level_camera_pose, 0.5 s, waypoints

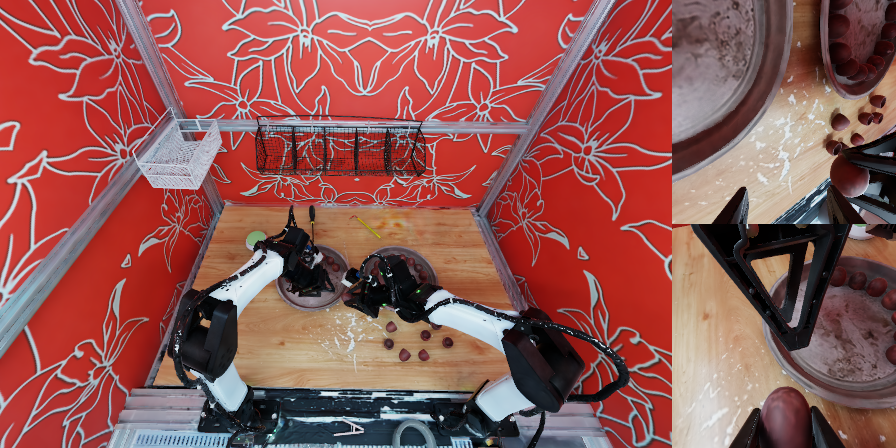R 45 744 367, -78 59 21, 29 4 96, 28. L -29 743 390, 60 80 -3, 80 -60 -5, 51. Camera 861, 0 75 66, 100 -1 0
R511686342422559521529504596028 L493686348560580497580440495051

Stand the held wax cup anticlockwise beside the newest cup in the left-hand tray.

R509690343414549517520501598023 L498683345575566496565425490052
